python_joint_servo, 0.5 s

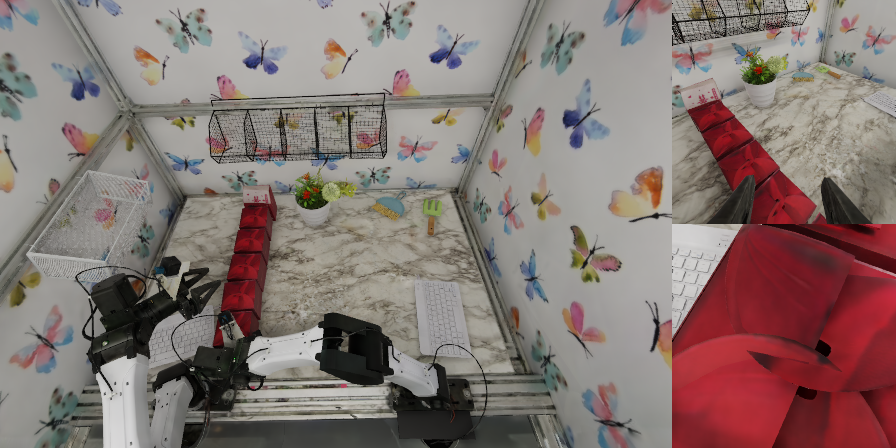R joints 88 129 97 -34 29 52, 109 200 50, 50 32 -80, 49 -87 -5, 81. L joints 25 32 37 -39 61 30, 202 239 261, 73 -63 -27, -65 -76 0, 50. Camera -147 -82 893, 63 2 -78, 0 -100 -3
right.servo_j([1.528, 2.246, 1.687, -0.596, 0.511, 0.904])
right.gripper.move(0.081)
left.servo_j([0.430, 0.559, 0.653, -0.681, 1.061, 0.515])
left.gripper.move(0.050)

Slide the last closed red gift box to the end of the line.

right.servo_j([1.561, 2.110, 1.543, -0.607, 0.520, 0.936])
right.gripper.move(0.082)
